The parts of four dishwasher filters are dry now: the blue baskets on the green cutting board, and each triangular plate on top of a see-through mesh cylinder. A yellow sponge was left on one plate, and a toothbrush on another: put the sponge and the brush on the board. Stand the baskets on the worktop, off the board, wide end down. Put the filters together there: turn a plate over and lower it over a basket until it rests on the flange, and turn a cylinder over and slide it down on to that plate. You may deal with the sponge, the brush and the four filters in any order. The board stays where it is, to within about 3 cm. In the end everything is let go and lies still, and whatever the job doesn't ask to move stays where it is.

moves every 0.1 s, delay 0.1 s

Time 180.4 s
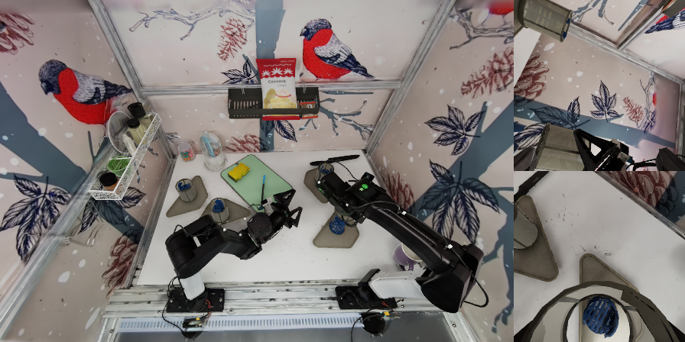C550 R583665346546573550572502431076 L534668353573491568465410525088

R503499502502500497500
R503499501502500497500
R503499500501500496500
R503499499501500496500
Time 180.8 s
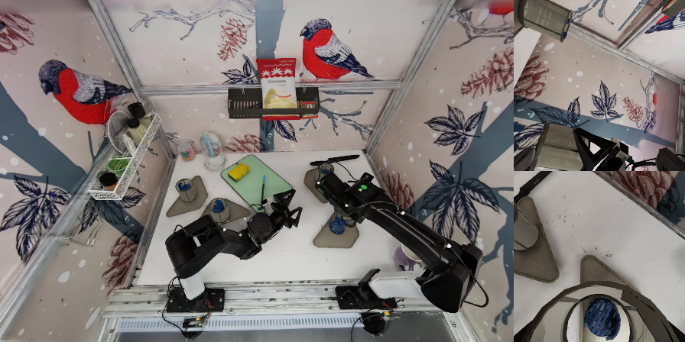C550 R583665347547572551572502431076 L534668353573491568465410525088

R503499499
R502500499
R502500499
hold
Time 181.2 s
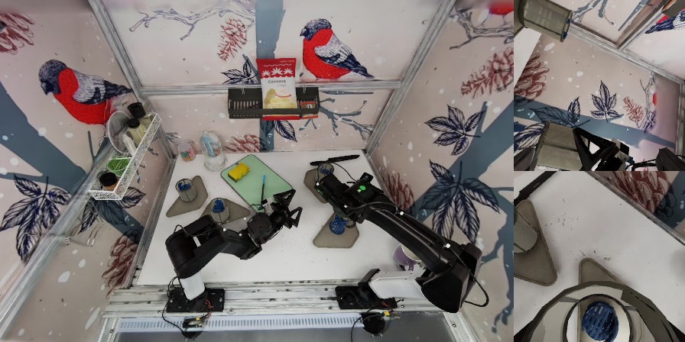C550 R583665347548571551572501431076 L534668353573491568465410525088

hold
hold
R500506499501501501500
R499511499502502502500
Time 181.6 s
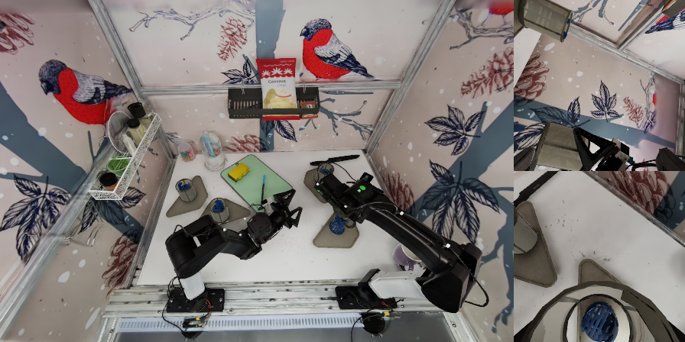C550 R583665347549571551572500431076 L534668353573491568465410525088

R498521500503502503500
R496526503504502504500
R495529505505501504500
R494529507505501504500
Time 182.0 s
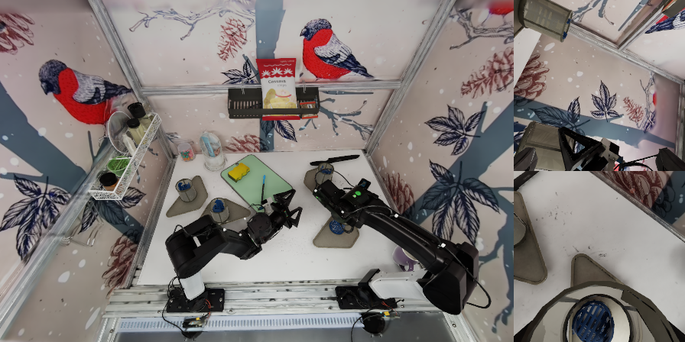C550 R584674345550571550572498430076 L534668353573491568465410525088

R494531508505501504500
R493533509504501503500
R494534509503500502500
R494533508501499501500
